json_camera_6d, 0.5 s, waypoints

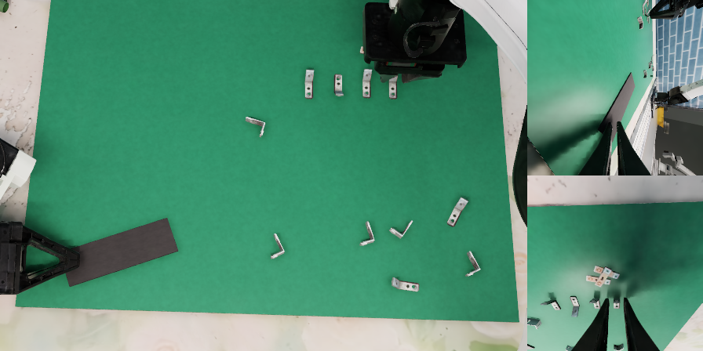R 149 -117 931, -7 34 94, 100 4 6, 19. L -202 86 840, 81 8 58, 59 -10 -80, 6. Camera 854, 7 -32 -94
{"right": {"position": [0.149, -0.117, 0.931], "rotation": [0.016, -0.941, 0.337, 0.997, 0.039, 0.061], "gripper": 0.019}, "left": {"position": [-0.202, 0.086, 0.840], "rotation": [0.008, -0.992, 0.127, 0.589, -0.098, -0.802], "gripper": 0.006}}

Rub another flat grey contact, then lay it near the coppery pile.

{"right": {"position": [0.150, -0.111, 0.890], "rotation": [-0.109, -0.940, 0.324, 0.992, -0.081, 0.100], "gripper": 0.018}, "left": {"position": [-0.204, 0.091, 0.843], "rotation": [0.003, -0.988, 0.155, 0.604, -0.122, -0.787], "gripper": 0.007}}
